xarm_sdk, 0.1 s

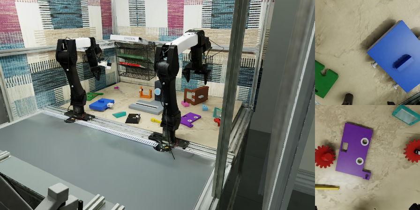R 251 -348 252, 24 0 -97, 0 -100 0, 94. L 225 341 186, 13 -11 -99, -62 -78 0, 35. Camera -864 -705 576, 82 44 -37, 47 -88 0
right.set_servo_cartesian([250.7, -347.7, 252.3, 179.9, -13.9, -0.2])
right.set_gripper_position(850)
left.set_servo_cartesian([224.9, 340.6, 185.9, 179.9, -9.9, -38.3])
left.set_gripper_position(314)

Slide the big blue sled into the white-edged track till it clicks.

left.set_servo_cartesian([210.5, 323.5, 166.2, 180.0, -11.4, -53.8])
left.set_gripper_position(308)
